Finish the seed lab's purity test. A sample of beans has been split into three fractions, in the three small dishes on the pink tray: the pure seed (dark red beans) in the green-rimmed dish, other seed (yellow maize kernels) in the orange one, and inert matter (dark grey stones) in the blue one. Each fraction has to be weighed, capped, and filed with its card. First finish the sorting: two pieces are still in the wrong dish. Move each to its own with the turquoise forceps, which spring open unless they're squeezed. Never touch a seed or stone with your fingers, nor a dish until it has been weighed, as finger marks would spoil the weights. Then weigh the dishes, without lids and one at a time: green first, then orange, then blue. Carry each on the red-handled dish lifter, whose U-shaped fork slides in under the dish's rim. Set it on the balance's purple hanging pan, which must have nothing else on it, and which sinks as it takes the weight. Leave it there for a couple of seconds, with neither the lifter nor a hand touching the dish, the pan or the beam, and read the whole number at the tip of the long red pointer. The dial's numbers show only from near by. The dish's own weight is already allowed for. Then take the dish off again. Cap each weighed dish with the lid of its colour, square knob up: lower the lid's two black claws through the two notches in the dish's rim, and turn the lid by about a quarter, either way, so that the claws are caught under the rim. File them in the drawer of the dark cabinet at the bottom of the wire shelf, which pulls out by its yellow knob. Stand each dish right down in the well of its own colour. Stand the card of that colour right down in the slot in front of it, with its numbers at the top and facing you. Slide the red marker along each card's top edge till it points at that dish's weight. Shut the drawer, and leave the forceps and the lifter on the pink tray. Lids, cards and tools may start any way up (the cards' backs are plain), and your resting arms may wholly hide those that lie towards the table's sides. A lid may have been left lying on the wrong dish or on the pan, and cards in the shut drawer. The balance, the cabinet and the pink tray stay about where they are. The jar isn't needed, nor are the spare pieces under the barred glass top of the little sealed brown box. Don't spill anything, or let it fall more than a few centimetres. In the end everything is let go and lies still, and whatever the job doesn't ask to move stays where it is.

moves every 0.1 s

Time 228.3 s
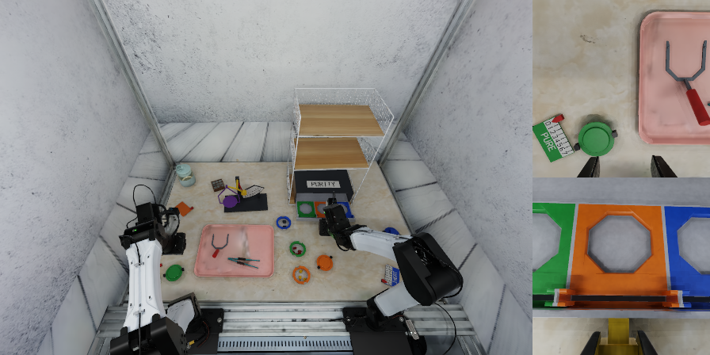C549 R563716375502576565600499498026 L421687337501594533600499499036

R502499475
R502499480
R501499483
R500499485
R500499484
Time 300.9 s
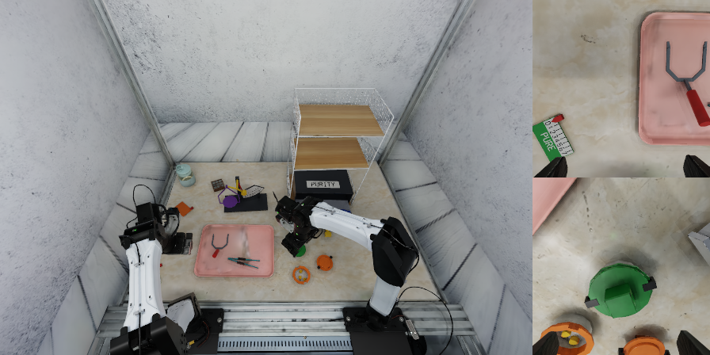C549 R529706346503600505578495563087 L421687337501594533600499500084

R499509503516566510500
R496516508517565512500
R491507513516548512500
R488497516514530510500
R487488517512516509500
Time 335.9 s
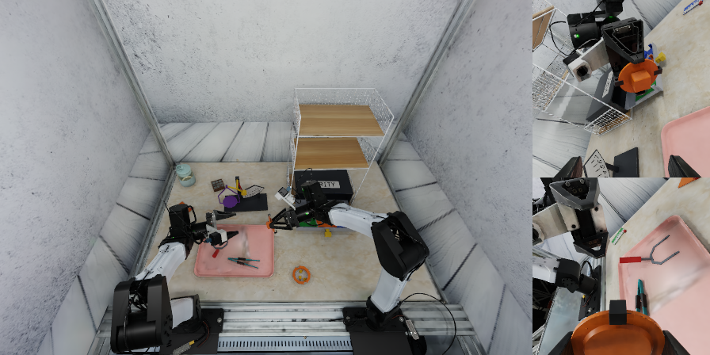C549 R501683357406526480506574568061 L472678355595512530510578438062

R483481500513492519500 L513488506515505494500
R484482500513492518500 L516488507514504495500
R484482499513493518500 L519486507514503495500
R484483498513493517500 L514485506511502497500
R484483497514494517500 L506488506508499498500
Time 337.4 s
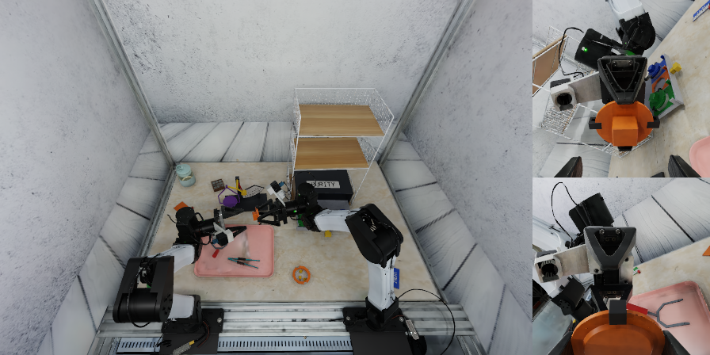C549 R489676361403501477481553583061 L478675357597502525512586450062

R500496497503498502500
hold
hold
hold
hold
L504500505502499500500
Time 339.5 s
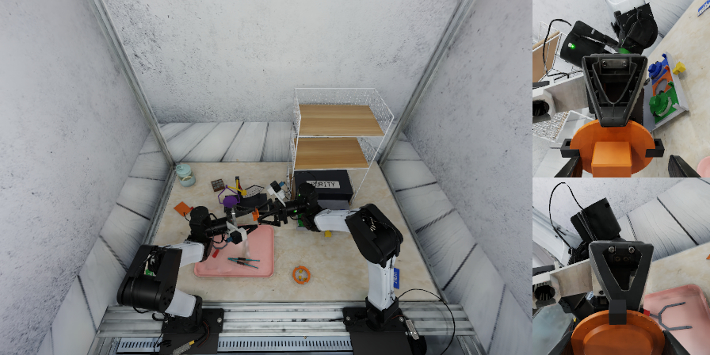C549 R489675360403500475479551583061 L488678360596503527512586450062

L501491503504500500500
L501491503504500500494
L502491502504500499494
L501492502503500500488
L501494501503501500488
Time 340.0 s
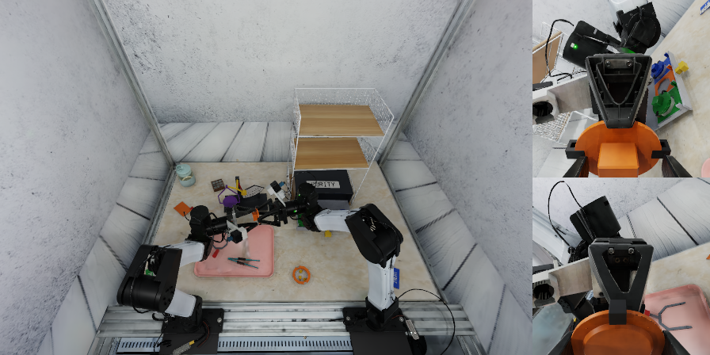C549 R489675360403500475479551583061 L488676361596502528512587452049

L501495501502501500491
L500497499
hold
hold
hold
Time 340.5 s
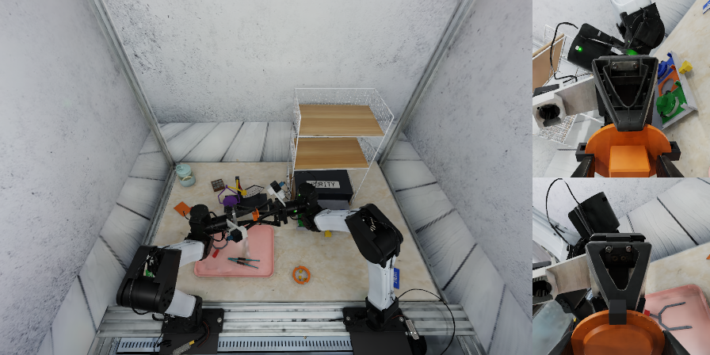C549 R489675360403500475479551583061 L489675361596502528512588453044

L500502499499500500494
L500502499499500500494
L500501499500500500488
L500501499500500500488
L500501499500500500488
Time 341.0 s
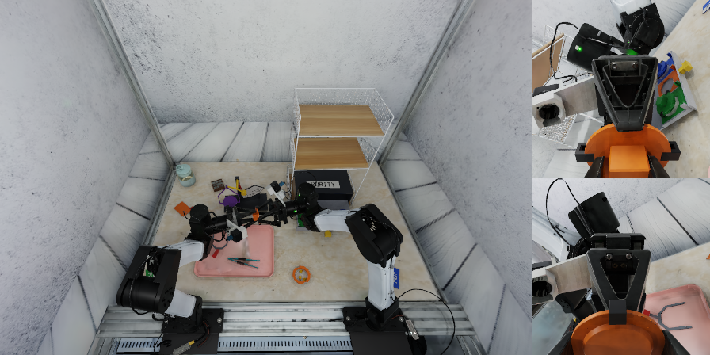C549 R489675360403500475479551583061 L489675361596502528512588453027

L500501499500500500488
L500501499500500500488
L500501500500500500488
L500501500500500500494
L500501499500500500494
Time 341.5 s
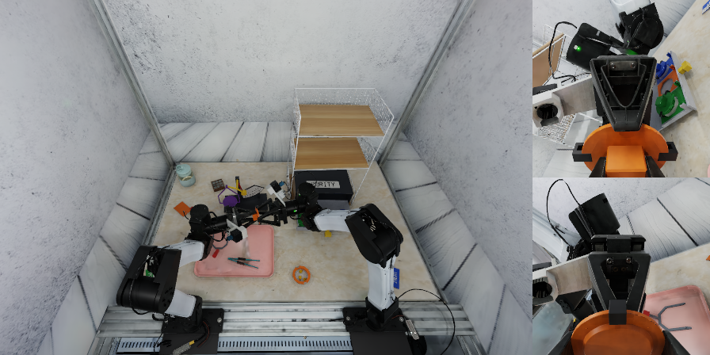C549 R489675360403500475479551584061 L489675361596502527512587453023

L500501500500500500494
L500501500500500500504
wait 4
R500501499499500499524
R500501500499500499524
R500501500499500500515
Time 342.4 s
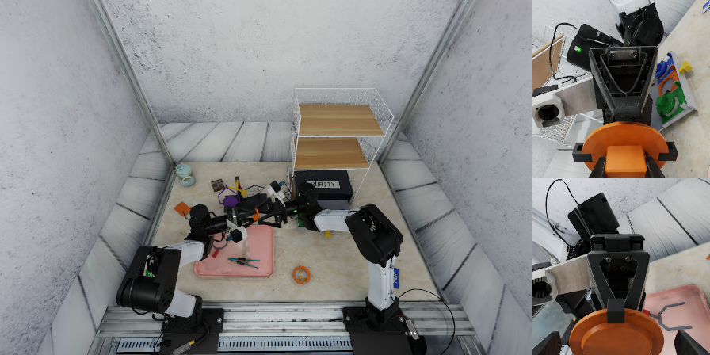C549 R489675360403501475479551583084 L489675361596502528512588454023

hold
hold
hold
R508500500
R515500500
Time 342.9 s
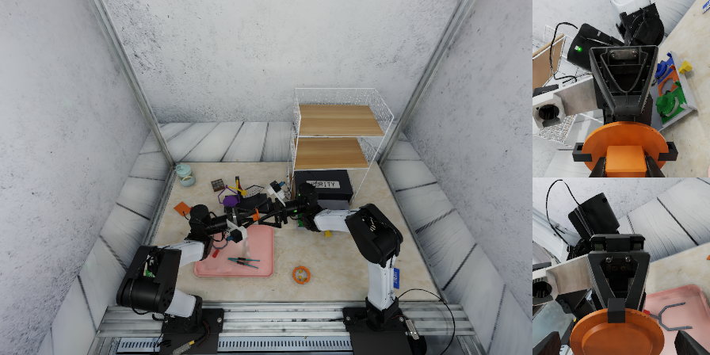C549 R489675360403500475479551583084 L489675361596502528512588454023

R519500500
R516496500
R513491501
R511488500503499501500
R512488501503499501500
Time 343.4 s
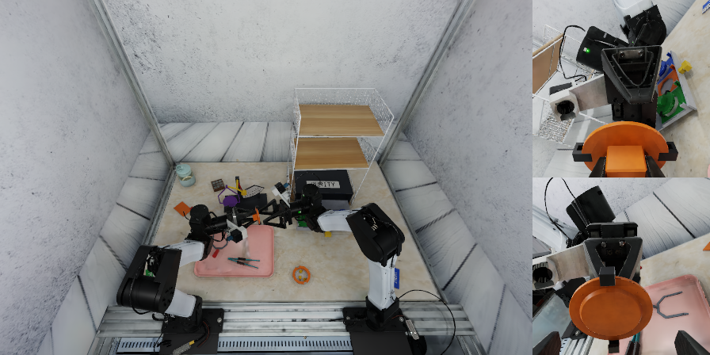C549 R494678361403501476480554582084 L489675361596502528512588453023

R513488502503499501500
R513488502503499502500
R512488501503499502500
R510488500503499502500
R507489499503499501500
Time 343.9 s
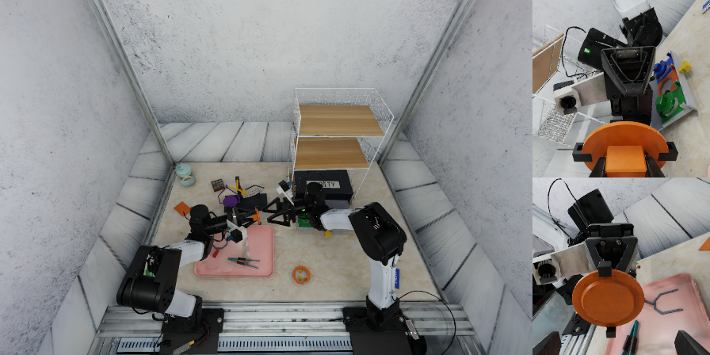C549 R497678363403501476480554582084 L489675361596502528512588453023

R505489498503499501500
R504489497503499501500
R504488498503499501500
R504488498503500502500
R503489498503500502500
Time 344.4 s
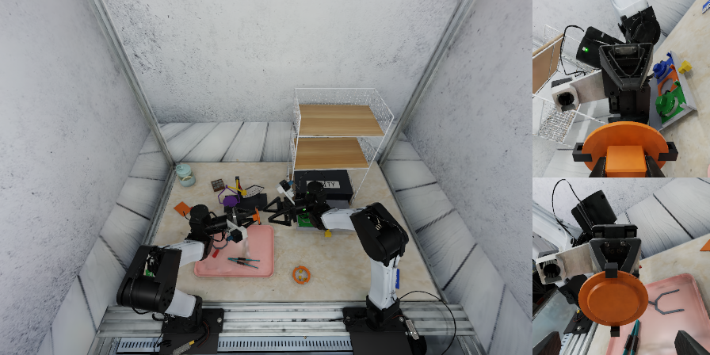C549 R498676362403501475479552583084 L489675361596502528512588453023

R502493499
R501497499
hold
hold
hold
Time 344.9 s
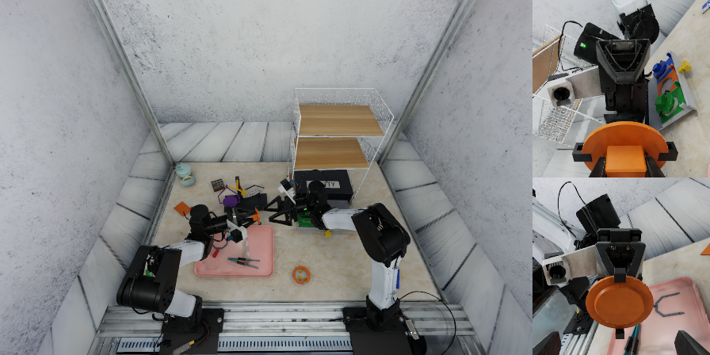C549 R498675362403500475479551583084 L489676361596502528512588453024

hold
hold
hold
hold
R511501501499501498500 L503492497499500501500
R522501502499501496500 L506484495497500502500
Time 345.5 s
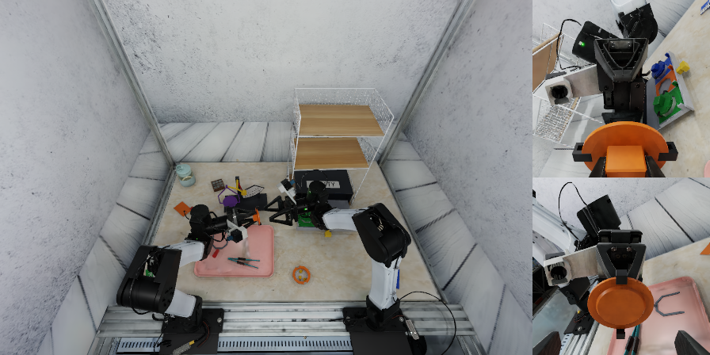C549 R500675362403501476479552583084 L489676360596503527511586451024

R525501501499501495500 L510483491496500504500
R522502499498501494500 L513485491495499505500
R516507494497500493500 L514498491491497508500
R514511493495500493500 L514507492488496510500
R514511493495500493500 L514510492486495512500
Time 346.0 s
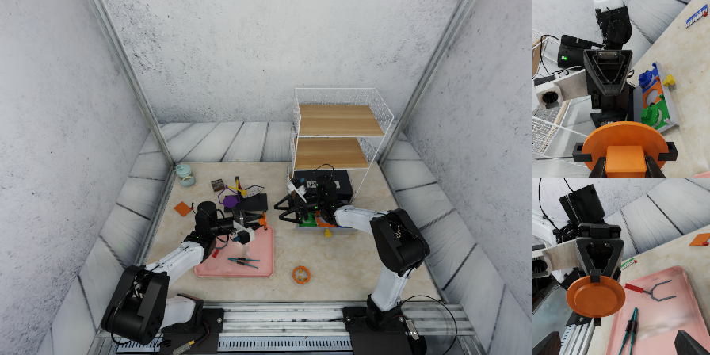C549 R508673363402507479486553584084 L495673354596513524503582443024

R515509494496500493500 L513510492486494513500
R515506494497500493500 L514512491484493515500
R515503495498500493500 L513514490483492517500
R515501494498500493500 L514515489480491519500
R515503494497501492500 L514517488478489521500
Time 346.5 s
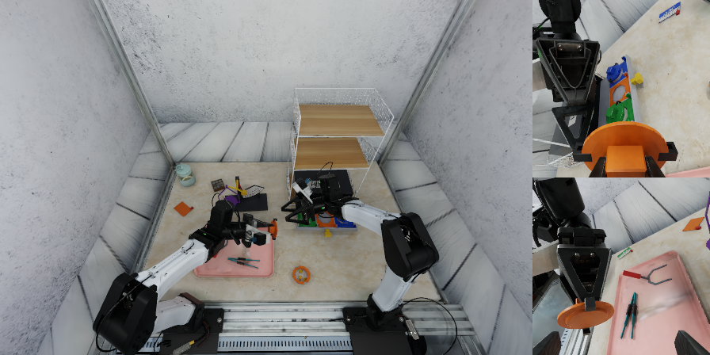C549 R514675362403514481492556582084 L504679348591536521490567427024

R517504492496502491500 L514519486475486524500
R519504492496502490500 L514522486473483526500
R522503491496503489500 L513527485471480530500
R525502490496504487500 L512529485471476532500
R531503487494506484500 L511529484472473534500
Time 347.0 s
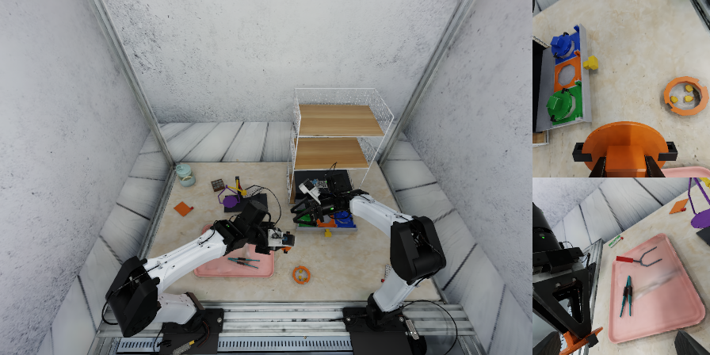C549 R523676360404525486504559580084 L515686339570570514483535408024

R536503485493507481500 L510528484473471534500
R549504482490512474500 L509528484476469535500
R560506478488517467500 L508528482478467535500
R570507474486523461500 L509528479482467536500
R576509471485527458500 L509527477484467536500
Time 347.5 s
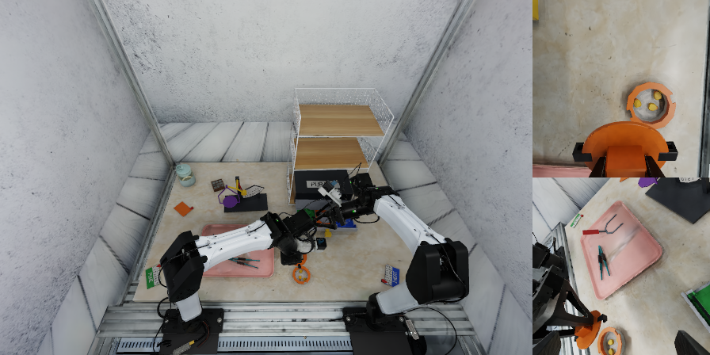C549 R544675356417556506543556571084 L526697330530595504504503400024

R580512470484531457500 L509532476488468535500
R583515470483535458500 L509536475490470533500
R584516470485537460500 L499532483495477523500
R585517470487538462500 L492525492499484512500
R585518469490537466500 L486510500502490505500
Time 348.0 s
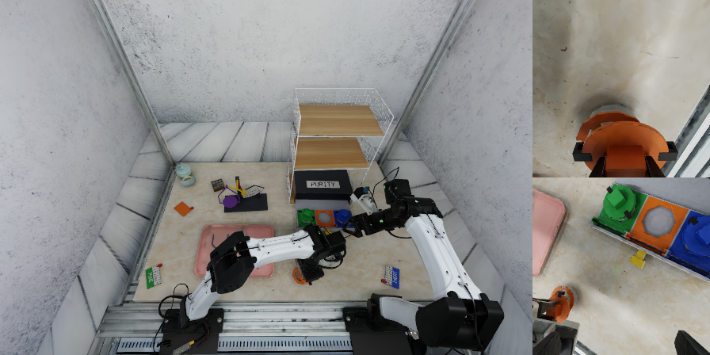C549 R575676348461587531589527535084 L532711320501600497528497404024

R585520468492535469500 L491501505503494502500
R580528470494529475500 L496494506503496500500
R573535473496524479500 L498492507503497499500
R547528483496513486500 L498492506503498499500
R524514494497503491500 L497492506503498499500
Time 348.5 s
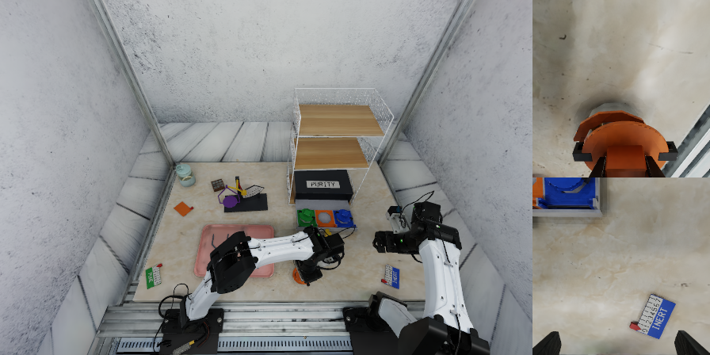C549 R602686337498594534600503497084 L531713321500600498531498405024

R508502503499497495500 L498492505502498499500
R503501502499497497500 L498492504
R501502501498497499500 L498495502
R500502500497498499500 L498497501
R500502499497498500500
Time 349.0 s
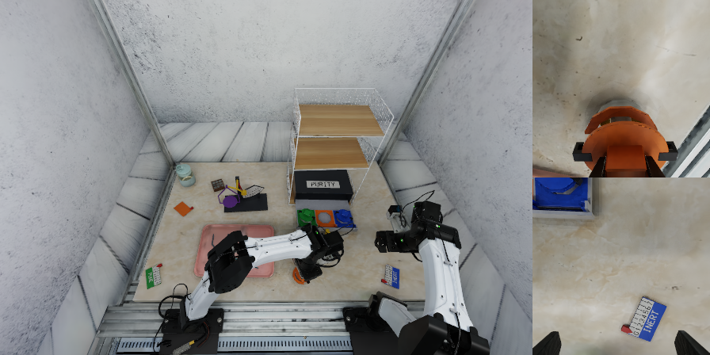C549 R604686338501594534600499499084 L531711322501600500532499405024

L498501499
hold
R499498499
R499498499
hold
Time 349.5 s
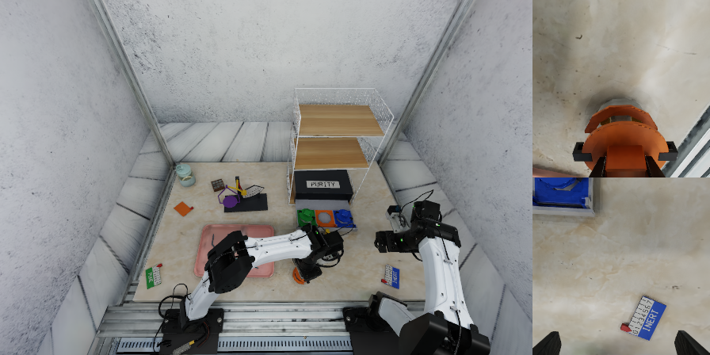C549 R604687338501594533600499500084 L531711322501600500532499405024

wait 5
L499502500500500501500
L498505501500499502500
L497508501499498503500
L497508501499498503500
L498508501499498503500
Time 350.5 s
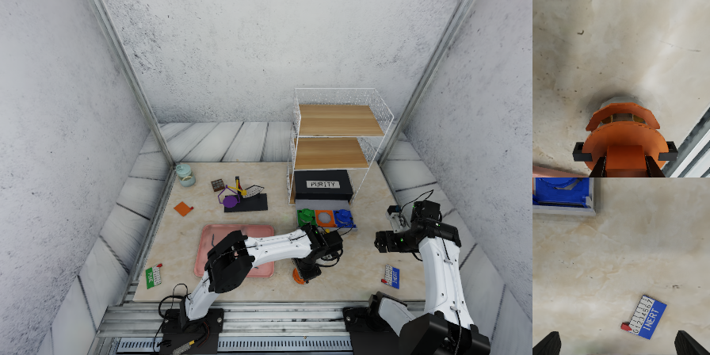C549 R603686338501594533600499500084 L530711322500600499533499406024

L499508500
L499508500
L500508500
L500508500
L500508500
L500507500
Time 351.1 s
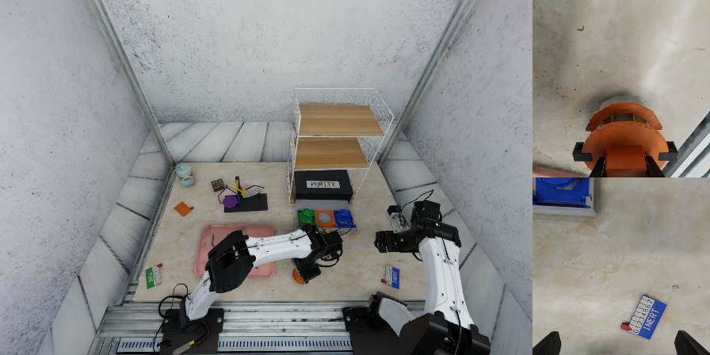C549 R603686338501594533600499500084 L529712322498600499534499406024

L501505500
hold
hold
L502498501
L501498501
L502498501
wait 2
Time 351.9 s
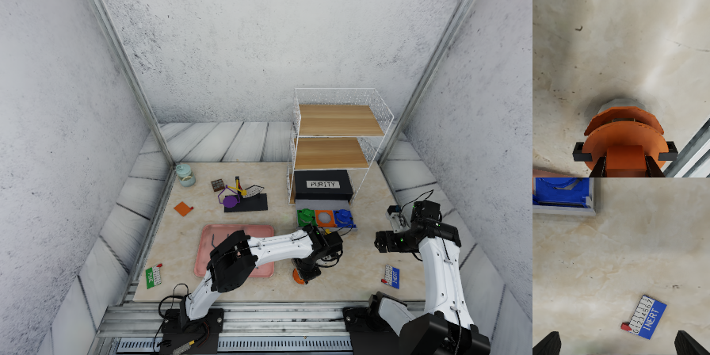C549 R603686338501594533600499500084 L530713322498600498535499406024

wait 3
L499504500
L498507500500500502500
L498507499
L498510499499500502500
L498509499499500502500
L498508499
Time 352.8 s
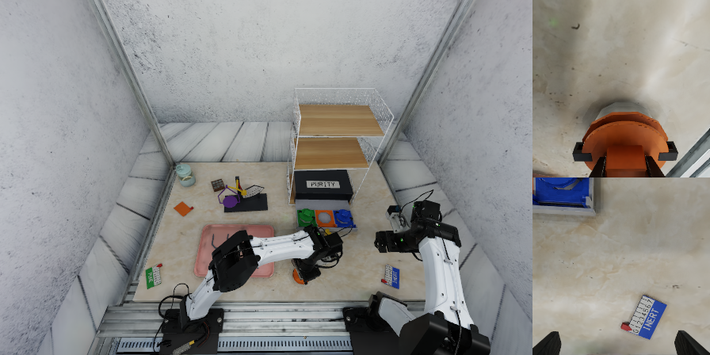C549 R603686338501594533600499500084 L529715322496600498535500406024

L498506499
L499504499
L499503499
L499503499
L499503499
L499503499
L498503499
L499502499
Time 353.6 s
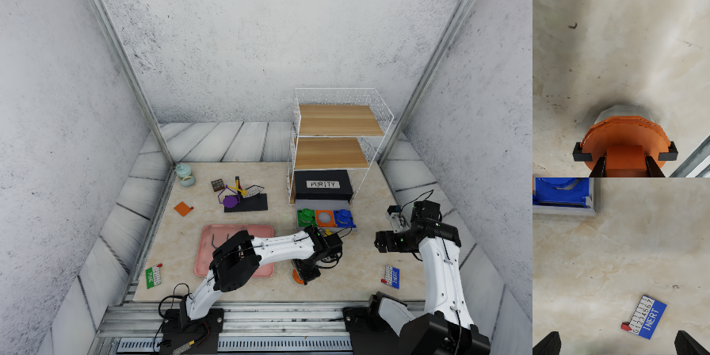C549 R603686338501594533600499500084 L529716322495600498535500406024

hold
hold
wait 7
L499501499500500501520
L499501500500500501520
L500500500500500501513
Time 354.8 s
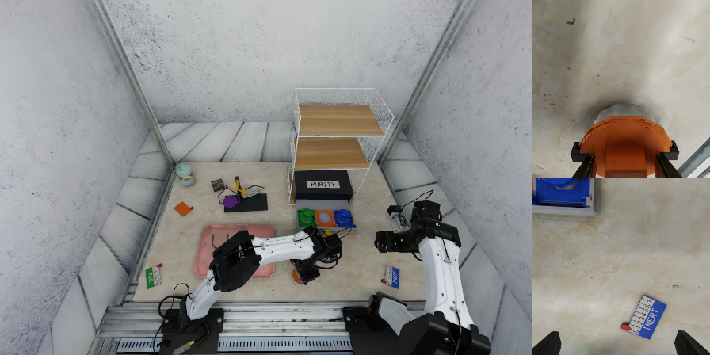C549 R603686338501594533600499500084 L529716322495600498535500406042

hold
hold
hold
hold
hold
R485491497 L501491501
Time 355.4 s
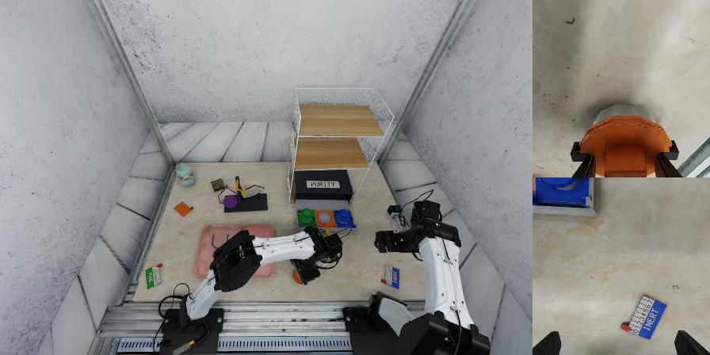C549 R603686338500594533600500500084 L529716322494600497535500406042

R469482494499501500500 L501483501
R458487489498503500500 L496470501
R457499483497507500500 L491459502501499498500
R461513479494511500500 L468455504503493498500
R465520479492513499500 L448449508506488497500
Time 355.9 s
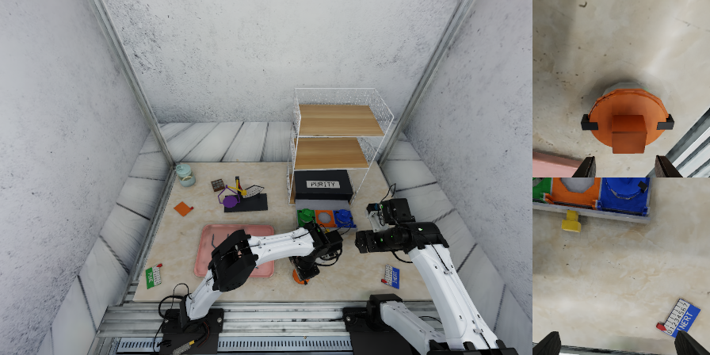C549 R582682337496594535600502508084 L524709322492600497537500407042

R467524480492515498500 L431450511508482496500
R467524483493516498500 L426458512510479496500
R464526484494517497500 L426469513511476496500
R461527486495517497500 L427476512512474497500
R454530488496517497500 L428478514513472495500
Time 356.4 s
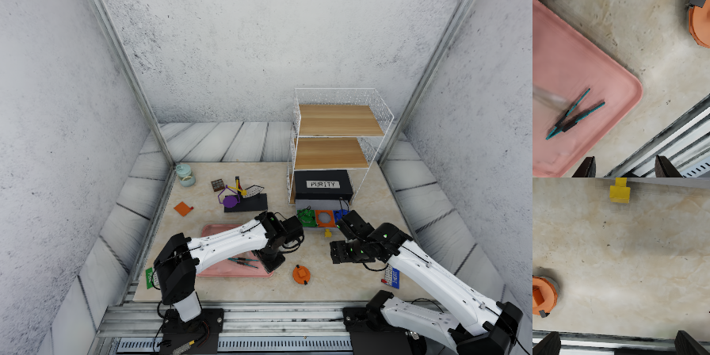C549 R562690329497597525600502504084 L494696326494600504563507422042

R449531489497518497500 L429478515514471494500
R446532490498518498500 L428479515514470493500
R444530492500517499500 L428480514515470493500
R444532495502516500500 L427483512514471494500
R444535497503514501500 L426484511513472494500
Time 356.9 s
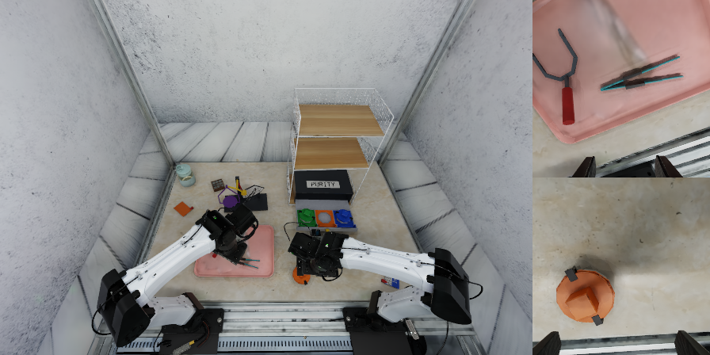C549 R537705322504598517600498493084 L465689331498598518590509457042

R465525501504511501500 L431487510511476494500
R485512505505508501500 L436489509510481495500
R498500508505506501500 L446491507508487495500
R504498507504504499500 L452493506508491495500
R506498507504503498500 L457494505507495495500
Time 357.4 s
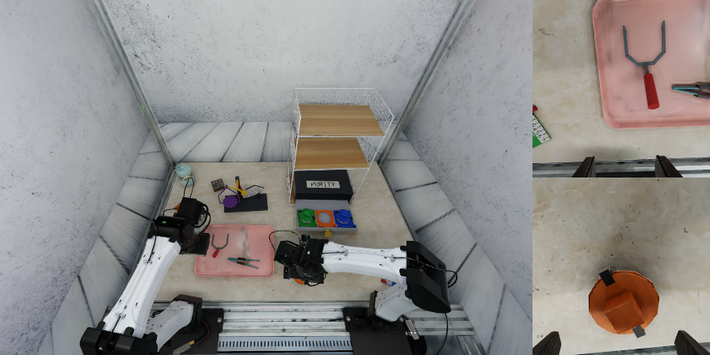C549 R529710321502598518599500486084 L438685334496597525600506493042

R507498506503502498500 L459494507508497495500
R506499505503501498500 L459502510509499495500
R506499503 L459509513510500496500
R505499502 L475509512509505498500
R504499500 L492504512508508499500
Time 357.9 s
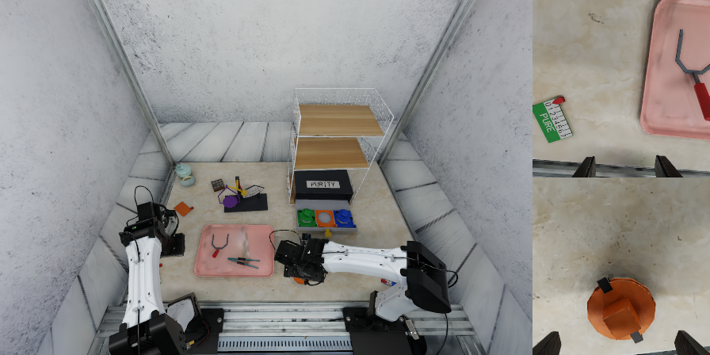C549 R530709323503598521599500485084 L420688334499597526600500507042

R504500499 L503497512509510501500
R503501498 L503496510508507501500
R503502498 L502496508507505501500
R503502498 L502496507506504501500
R502502499 L502496505505503501500
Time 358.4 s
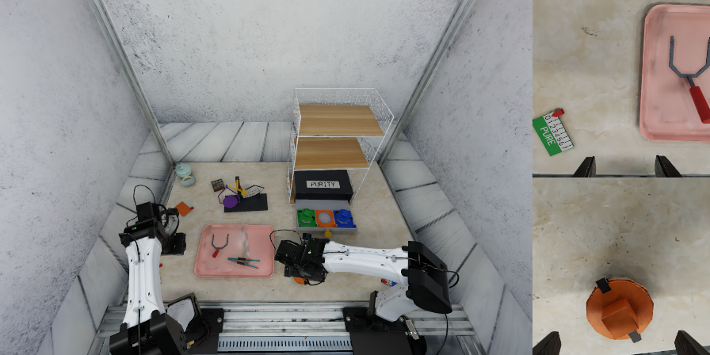C549 R530709323503598521599500485084 L421688336500595530600499501042

R502502499 L501497504504502501500
R502502499 L501499502
R501501499
hold
hold
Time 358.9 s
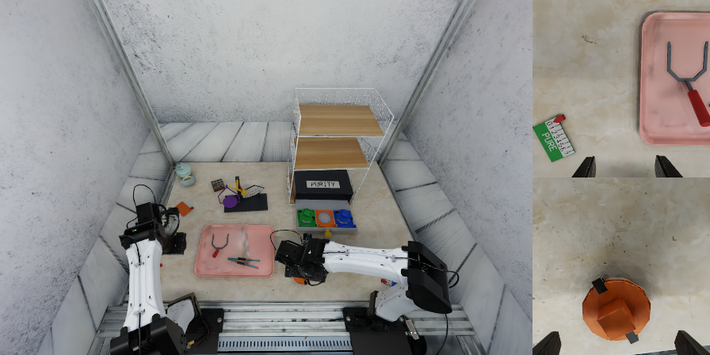C549 R531709323504598521599499485084 L421687337500594533600500499042

hold
R498506500
R497513502500502500500
R497517502
R496519503
R496518504
R495513504
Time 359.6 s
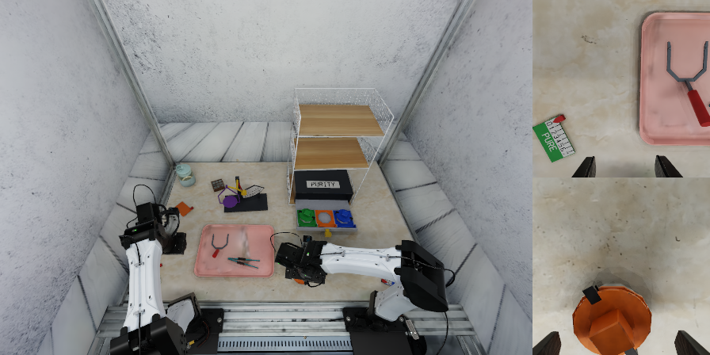C549 R531714323505598520599498484084 L421687337500594533600500499042

R495511503
R494511502
R496513502
R496514501
R496513501
